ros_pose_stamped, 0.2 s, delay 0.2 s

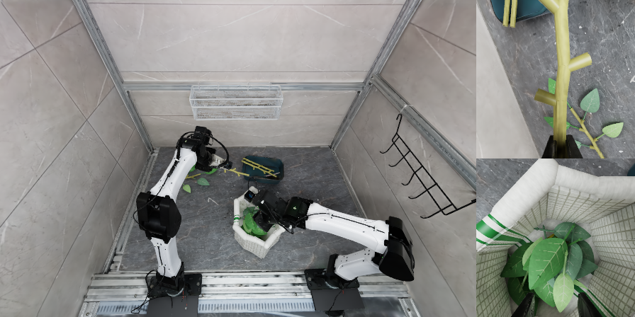R 206 -28 159, 39 31 -87, 72 -68 9, 37. L 441 171 214, 40 -20 -89, -84 31 -45, 9. Camera -127 77 902, 65 -3 -76, -4 -100 1
right_pose: {position: {x: 0.2059, y: -0.0277, z: 0.1588}, orientation: {x: -0.883, y: -0.393, z: -0.250, w: 0.062}}
right_gripper: {position: 0.0373}
left_pose: {position: {x: 0.4406, y: 0.1705, z: 0.2136}, orientation: {x: -0.552, y: 0.801, z: -0.202, w: 0.112}}
left_gripper: {position: 0.0085}

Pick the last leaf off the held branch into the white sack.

right_pose: {position: {x: 0.1939, y: -0.0517, z: 0.2116}, orientation: {x: -0.877, y: -0.384, z: -0.274, w: 0.089}}
right_gripper: {position: 0.0377}
left_pose: {position: {x: 0.4706, y: 0.1410, z: 0.2014}, orientation: {x: -0.560, y: 0.789, z: -0.209, w: 0.142}}
left_gripper: {position: 0.0000}
